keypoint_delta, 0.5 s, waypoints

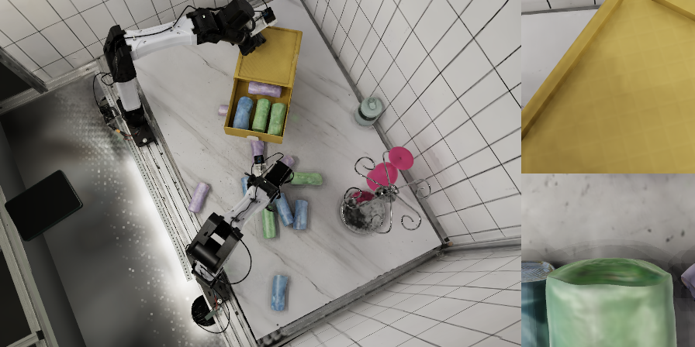R 5 1364 264, -7 97 22, 99 3 16, 30. L 4 1155 706, 64 73 26, 38 0 -93, 0. Camera 1391, 0 97 23, 100 0 0

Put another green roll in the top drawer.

R490454499521500507488497501 L499506500495506498495505498
